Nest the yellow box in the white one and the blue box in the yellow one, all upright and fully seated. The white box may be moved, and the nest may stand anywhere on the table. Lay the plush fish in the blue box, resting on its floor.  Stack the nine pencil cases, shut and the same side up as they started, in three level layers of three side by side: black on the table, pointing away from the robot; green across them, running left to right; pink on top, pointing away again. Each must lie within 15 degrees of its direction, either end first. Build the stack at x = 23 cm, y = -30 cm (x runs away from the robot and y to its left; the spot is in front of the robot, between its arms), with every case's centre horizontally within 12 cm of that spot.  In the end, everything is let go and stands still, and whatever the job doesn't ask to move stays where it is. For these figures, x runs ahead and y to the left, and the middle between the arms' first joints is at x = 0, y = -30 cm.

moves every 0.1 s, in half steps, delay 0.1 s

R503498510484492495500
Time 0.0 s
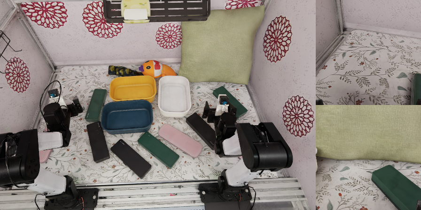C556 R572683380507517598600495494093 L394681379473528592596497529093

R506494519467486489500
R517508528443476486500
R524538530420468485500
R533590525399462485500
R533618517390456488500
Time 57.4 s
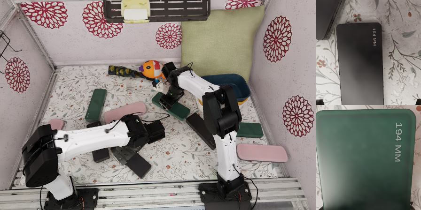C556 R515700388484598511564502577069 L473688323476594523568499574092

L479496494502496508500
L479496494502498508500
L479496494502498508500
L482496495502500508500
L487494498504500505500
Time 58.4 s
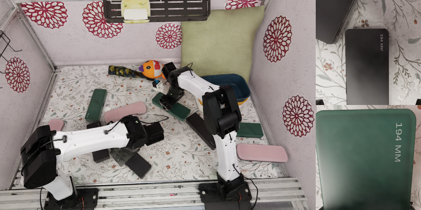C556 R515700387484598510564502576069 L470687322473593524566500575092

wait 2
R499522503 L512516492487504485500
R496546508500502500490 L523534487474508470500
R496556508 L534552481462508453500
R495554510 L546564486457506442500
R496542508 L544582493464504450500
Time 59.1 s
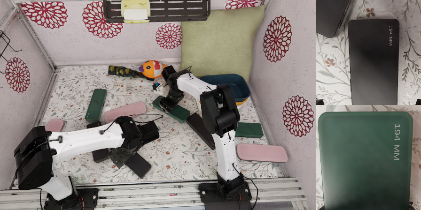C556 R515706387484598510564503576069 L469693319484598511566502575092

R499548503 L542594500476504462500
R501542496497500499514 L534582502489504476500
R504534492495500497510 L525566507496502487500
R508524491494502495509 L524546511499500490500
R503506497 L514546506
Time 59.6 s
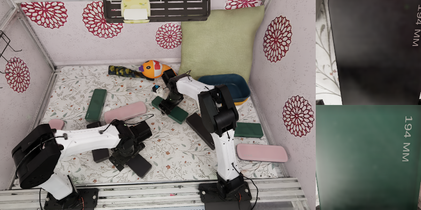C556 R515712387483598510564503577079 L470706318495600503566502575092

R502458499 L517528507498500494460
R502418499 L517514507498498494460
R512380490500504500500 L514508506498498494460
R522352483 L514506506498498494460
R548370454511506507515 L514504506499498496460
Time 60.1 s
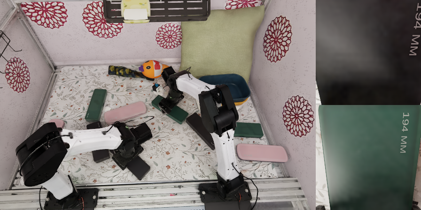C556 R516703387484598508565504576079 L471708318495600503566501575069

R567398427517506514515 L514504506499498496460
R592436396516506512509 L510462505
R599458394516506512500 L508418504496498499490
R599464413521508512500 L516410510495512497490
R598464424523510514500 L521422514495526497490
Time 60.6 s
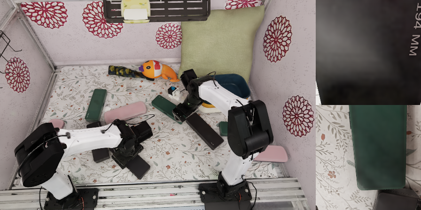C556 R536692365481597512571505571093 L472700319496600503566500575069

R589466449524512516500 L539466530493556498490
R578468468522514516500 L558496547493582498490
R554480492519510513500 L577512560491598497490
R537490505516508512500 L582516563491608497490
R516494512513504507500 L574510557492596496490
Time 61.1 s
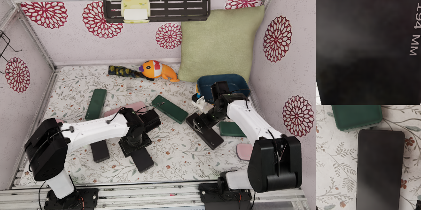C556 R554690356477595522579505561093 L482697327496600503591502540069

R507490515511502503500 L566508551494584495490
R501482516511502501500 L548508540498558494490
R500482515510502499500 L537512531501536496490
R500482513508502500500 L524510522501518496490
R500482513508502500500 L523508520500510494490
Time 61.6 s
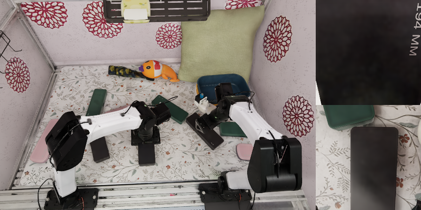C556 R555691357476594524580505560093 L489697333497600503600503507069

R500482513508502500500 L520506519500506494490
R500482513508502500500 L520506517500504494490
R500482513508502500500 L520506517500504494490
R500482513508502500500 L518506517500502494490
R500482513508502500500 L515506514500502494490
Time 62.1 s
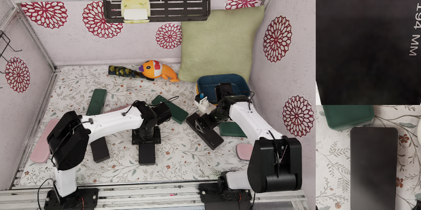C556 R555691357476594524581505559093 L490698334497600503600503505069

R501484510508500500500 L512502511
R502490508 L510500505
R501496504 L509500501
L504500499
hold
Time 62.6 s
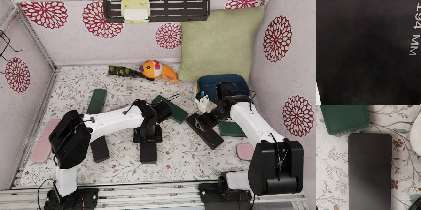C556 R555689358476593528581503559093 L491698335500600504600500504069

hold
hold
R510538493488504487500 L503524501
R519574486476508476500 L504548505
R520604490473508475500 L503560503
R515620489475506479500 L497562499
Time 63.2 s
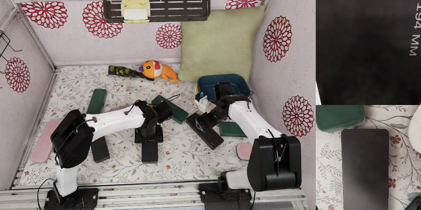C556 R556695359484596522582501557093 L493703336501600504600499504069

R509602487484504488500 L495548497
R500578487491500497500 L495538497
R496554489 L494526495501500502514
R495546489496496501500 L492520494499500503508
R495536483494496502460 L492514494499500503507
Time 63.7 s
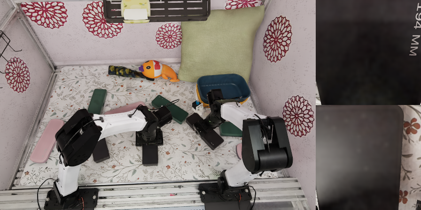C556 R558708359488598518583500556093 L493708336501600504600499504079

R496526480492496502460 L491508492
R495518478492496502460 L489462491
R494516481492496502460 L486416488495500506500
R495474476490496501460 L456386495501494510500
R496432474488496502460 L429370501508488512500
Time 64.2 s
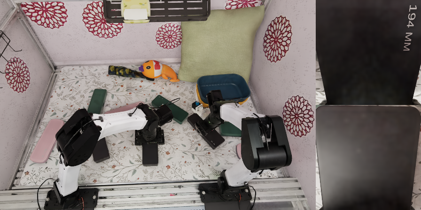C556 R558709359488598517582500557069 L493702337501600504600499505077

R496400472487500500490 L371402510521484512515
R495386470489506499490 L336436524529484514515
R472434435484524496490 L306466522533480517509
R452482404477542494490 L305476525534478517500
R412522391480560496490 L315476526538478513500
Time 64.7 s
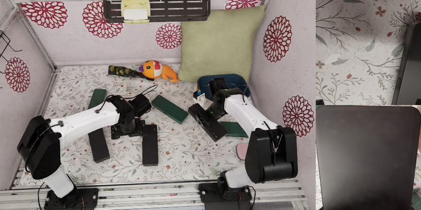C556 R552690357489597520585499553069 L464689339494599516598503519091

R395538396487578498490 L322474526537480512500
R369532434499584504490 L346478524535484510500
R353518472510590512490 L368484520528486510500
R368524499512580511490 L410496513521492506500
R386530512511570509490 L435504507514496504500
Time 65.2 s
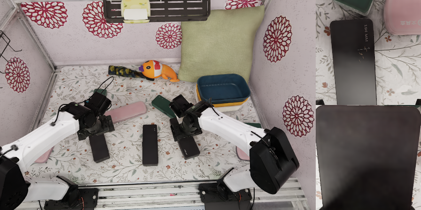C556 R523694342493598519598502522069 L434686342487594531594501535091

R434536504503548501490 L470508503509498501500
R472538490494528495490 L492508500506496498500
R496526489494516494490 L503504501
R504514492496510493490
R505508494498506494490 L501504497
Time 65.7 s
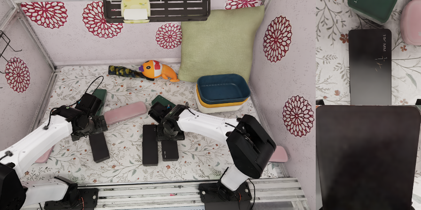C556 R514699342495598519600504504069 L430687343486594532593501536091

R505508496498504494490 L501504496
R508510493498502492490 L501504496
R508510493498502492490 L499502496
R509508495498500492490
R510506497
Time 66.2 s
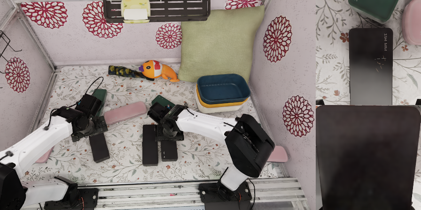C556 R514700341497598519600503503069 L430687342486594532593501538091

R506502500
hold
hold
hold
hold
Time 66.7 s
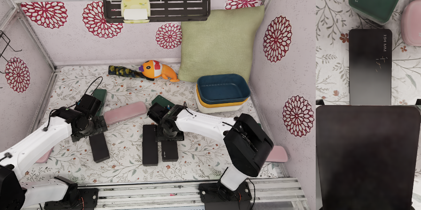C556 R514700341498598519600501503069 L430687342487593533593500538091

R499522503 L508528493488504495500
R495544506503498501490 L515556487477508488500
R492556502502502499490 L520584483470508484500
R489560499503506501490 L522598485467508483500
R487548498503506501490 L517586495479504486500
R489540497503504503490 L512570505491502490500
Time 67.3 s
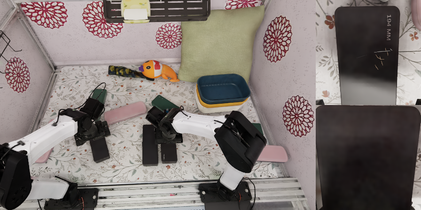C556 R513708341500598518600500502069 L432701339493598518593500536091

R497528497501502504514 L506550506498500494500
R505526494498500501509 L500538508501498497500
R506520492496498501508 L498530507
R504514492 L497528503500498500500
R504470492 L497518503499498503460
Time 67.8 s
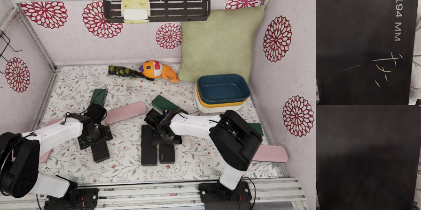C556 R512710342499598521600500501078 L433708340494598518593499537091

R506430492496498499500 L497508503499498503460
R502406499492486502500 L497502503499498503460
R502394506492476507500 L497500505499498503460
R496424556499446511516 L495500506499498503460
R491456601504422511516 L495498506499498503460
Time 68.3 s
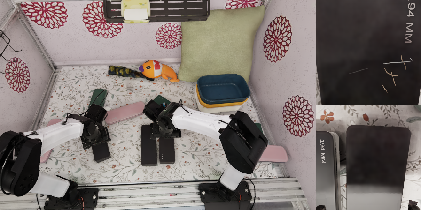C556 R510695346495598521599503510084 L433709340494598518593499537069

R492474636510406512510 L494460502
R486480651516396512500 L496422499495498504490
R491484635514398512500 L503396497
R496484616512402511500 L512390492
R494484596512416511500 L550436485494508506490
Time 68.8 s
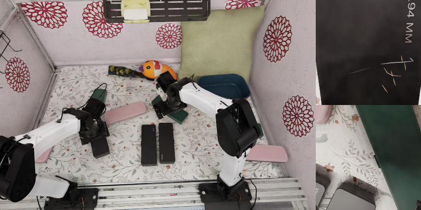C556 R513690376481596522583504555093 L434696342495598521593497538069

R493488580509428510500 L586478482493518511490
R491492553505446509500 L626508495499528504490
R490496536503460510500 L646518511506530500490
R492500515500478508500 L631516518510528497490
R492504502498490507500 L619510518509524495490
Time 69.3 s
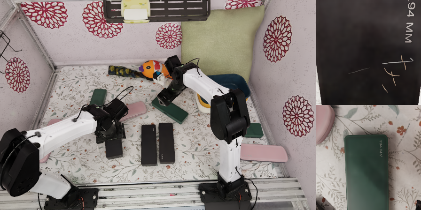C556 R513688390473594521564501577093 L458696338497598520599500516069

R495506497498498507500 L575508504503520497490
R496506499498500507500 L543512491497518503490
R495506497498500507500 L517508493495510504490
R495506497500500506500 L510504497495508504490
R493506498498500507500 L507500502496504501490
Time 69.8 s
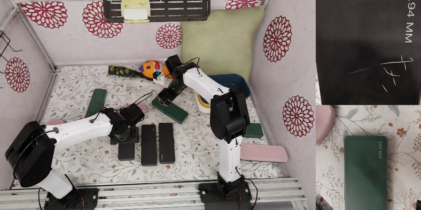C556 R513688390473594521564501577093 L467698337499598520600499507069

R495506497498500507500 L507498502
R496506499500500506500 L505498503
R495506497 L505498503
R495502497 L505500503
R494496502
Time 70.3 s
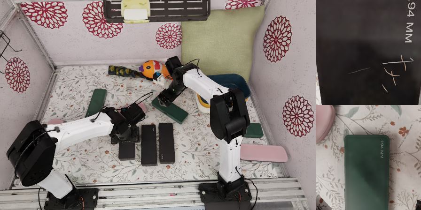C556 R513690390473594520564502577093 L468698338500598520600499506069

R497492503
R500494500
R502494499
R502496499
R502494499
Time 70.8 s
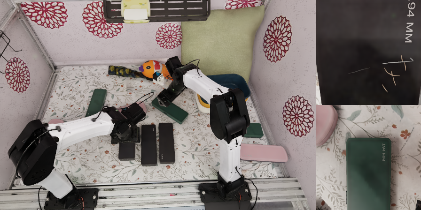C556 R512690390471593521563503577093 L468698337499598519600500505069

R502496499
R514522491491502486500 L501522504
R526548484482502470500 L504544507502502499490
R528592483479504467500 L510556505502498499490
R525630486480506469500 L513558500503494501490
R517628486485504478500 L511546501504494499490
R507604487490500486500 L508538500504494499490
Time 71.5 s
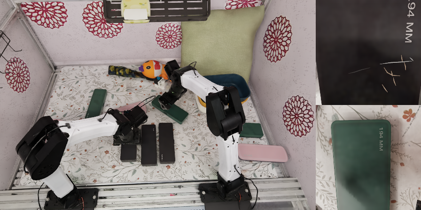C556 R517703388483598512566502575093 L470706338499598518600501505069

R497570497496496495500 L500528500504496499514
R492550502 L496520499503498501508
R494538500499496496460 L496512499503498501507
R496530495496496495460 L495506497
R496524493494496495460 L492460496499500503500
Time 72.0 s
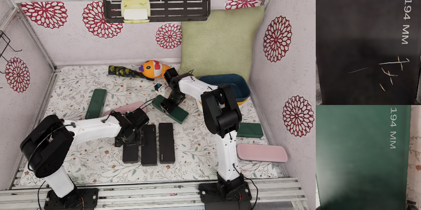C556 R517708388483598513566502575069 L471708338500598519600499505077

R496522493494496495460 L490414495
R497484490494496495460 L480388508501506502500
R498446488494496495460 L467382516500512500500
R489402472492484496490 L436424564508518498516
R479366458495474497490 L414464606515520495516
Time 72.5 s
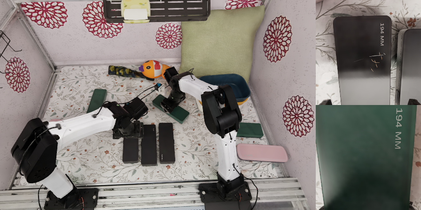C556 R517704388484598510566503575069 L469691344503598522600497502083

R461390407493454498490 L391492630516520499509
R448432357491438497490 L392496638516524499500
R431478331493426498490 L394492637517524501500
R423506331497422499490 L393486640519524500500
R426512347500426500490 L396480637519524500500
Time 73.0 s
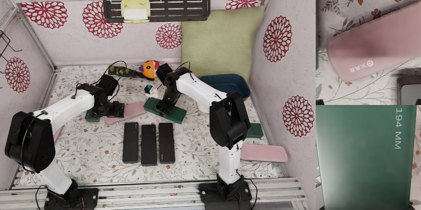C556 R506690365481598503537504593069 L443690370503596528600498498092

R428504363504430505490 L396478632519522500500
R437504385504440507490 L411486605513520500500
R448510399504448505490 L425496576504516501500
R467512435503466501490 L446500550503508501500
R481514460503480497490 L461500537504500501500
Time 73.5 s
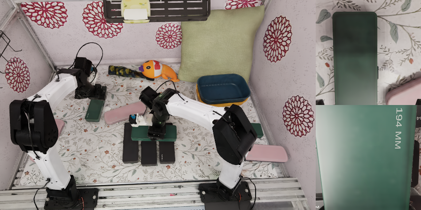C556 R495693341480598496502504600069 L423687391503594534600500492092

R490508482503490497490 L479502521
R495502491503494497490 L491502511
R498500494503496497490 L497500509
R498500494503496497490 L499500509
R501500496503496497490 L497500509
R501500496503496497490 L499502509
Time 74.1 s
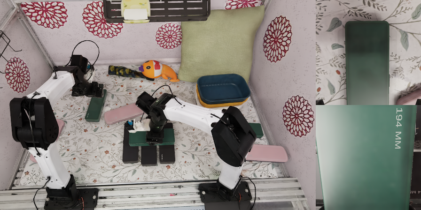C556 R494694339480598496499504600069 L421687392502594534600500493092

R501500496 L498502507
L498500507
L498500507
hold
hold
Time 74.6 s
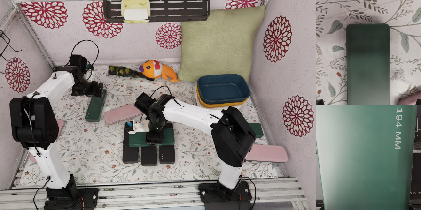C556 R493694339481598497498502600069 L421687393503593535600500493092

hold
hold
hold
R498524501 L497528490482496503500
R494546502498498501490 L495554483466490506500
R493558504 L495588491466490506500
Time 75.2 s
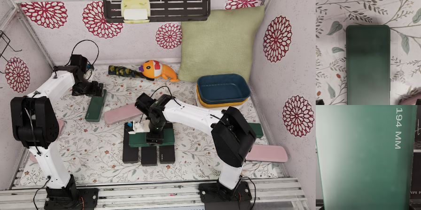C556 R494695339481598497498503600069 L421689395503595532600500493092

R490558507 L498608492473492506500
R488554508 L499598484482496503500
R489550505498500501490 L500580479488498502500
R491538505497500499514 L500558479492500502500
R494532502497500499510 L504544486
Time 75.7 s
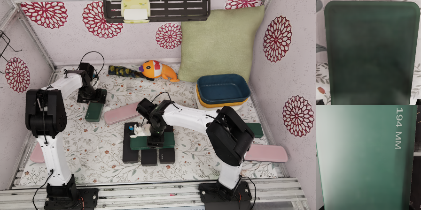C556 R494701339480598498497502600069 L420707393501598519600500495092

R498528501497500497509 L505526490496502501460
R498520501 L503512489496502501460
R498476501 L503504489496502501460
R499436498496500495500 L503502489496502501460
R518402509503498495500 L503500489496502501460
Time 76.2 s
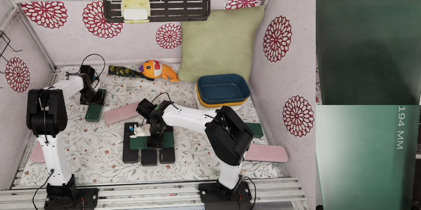C556 R494700339481598497497503600079 L420709393501598520600500495070

R539384517509496495500 L503500491496502501460
R590422527522498495515 L502462487
R631466537527502494515 L504424484
R667504540531504492509 L516402483496510501490
R672514543531504492500 L527390479498520501490
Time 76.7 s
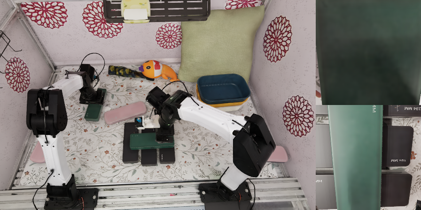C556 R511685342481598509498490599093 L420704393501598519600500494070

R654508545532498503500 L563414447492544500490
R637500544532494509500 L598444417485566500490
R636500546535490510500 L633468400483586499490
R636500546536488508500 L647482392483598499490
R641504549540488507500 L643488395487602500490
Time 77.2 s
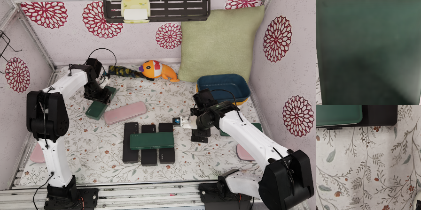C556 R546687348481594529506471596093 L438696384507599512590499457070

R639506551542486506500 L639488401493602498490
R636506554541484504500 L642472416500600494490
R633506557539484505500 L646454430507600489490
R619486561539486503500 L642456431507598487490
R609474563538488501500 L637460428505594488490
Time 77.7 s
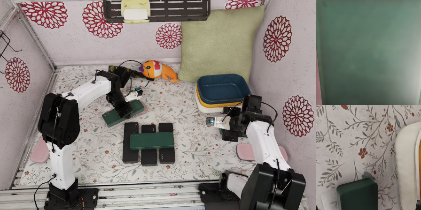C556 R579689355483586548512453588093 L467695371514599504546497411070

R579470553532490501500 L615470431503580491490
R558468547527492500500 L594480433500568494490
R528488523511498503500 L559494453499544498490
R509506501498504507500 L534502468498524501490
R500508500496504508500 L511502482499510503490
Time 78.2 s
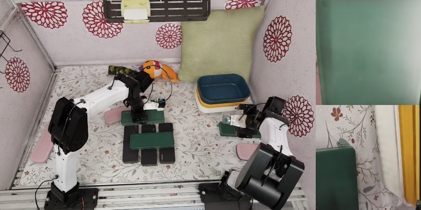C556 R590687359483581556510444583093 L486692362520598502507501400070

R500506500497504509500 L504500486497506503490
R500506500498504507500 L503498489
R500506500498504507500 L501498489
R500506500498504507500 L500498487
R501506502498504507500 L498498488
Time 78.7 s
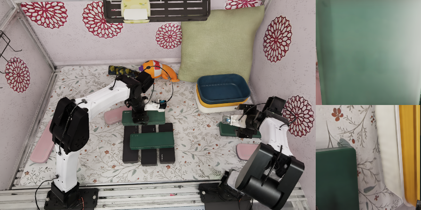C556 R590687359483581556510445583093 L486692362520598502506501400070

R501506502498504507500 L498498488
R501506502498502507500 L500498492
L500500494
hold
R499496503
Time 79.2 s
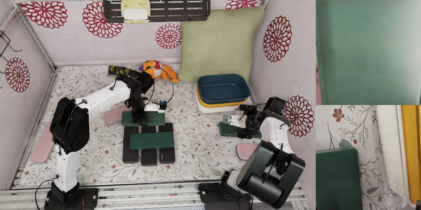C556 R590688359482581555513446583093 L486692361519598500505499400070

R499496503
hold
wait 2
R509508495484502495500 L503524503502498499490
R515516489465502490500 L507548508
R522528485447506485500 L509552501503494497490
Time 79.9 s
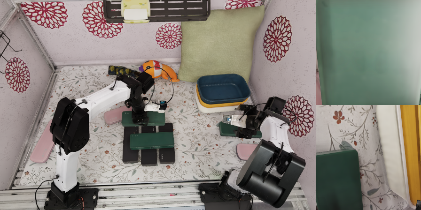C556 R591688359481584552514450586093 L486693361519598501505500400070

R522538476433508481500 L509546495503492497490
R520546471428506478500 L506538494503494497490
R523546466426504477500 L506532498503494497490
R523542466430502478500 L501524502504496499514
R523538468435500478500 L498520501502498499508
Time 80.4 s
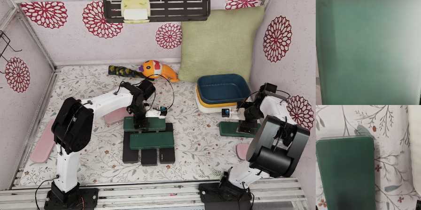C556 R594696360490598517512484598093 L487701359519598500505499400070

R516560472452500481500 L499510503500498500507
R510582478470498484500 L496506501
R504576478482496491500 L496472499
R502564485490494495500 L492438496
R502544493496494495500 L488412502497496499500
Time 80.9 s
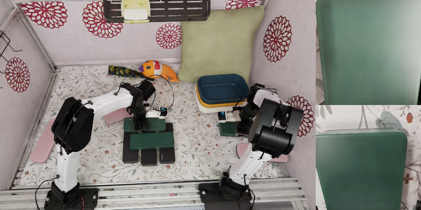C556 R595708358494600499512502599093 L487700359519598500505499400078

R500536494497494497500 L482398501496494495500
R499524490497494497460 L455422531500486485515
R498514488495494497460 L427450560506478477515
R498508488495494497460 L403476586507468475509
R498508488495494497460 L399492594507464475500
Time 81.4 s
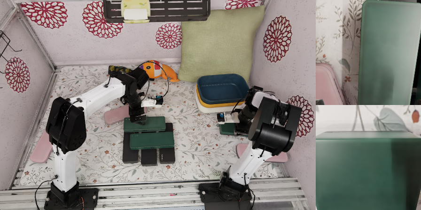C556 R595710359494600500512500599069 L478689368525597503516499401092

R496466487494492500460 L426484592509468474500
R495426485494492500460 L447474587511472474500
R480382477492496500490 L466476567508478479500
R465352469492500500490 L478484551505482484500
R417378436486502502490 L486500523501488491500
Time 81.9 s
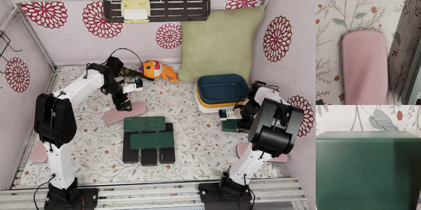C556 R595697360495600502511499599069 L464686383534593514533502406092

R375420407480502504490 L491508505497492497500
R345468393478504505490 L495510497495496497500
R343494398482506501490 L494512494496496499500
R352504414489510499490 L494512495496496499500
R360506426496512495490 L494512494496496499500
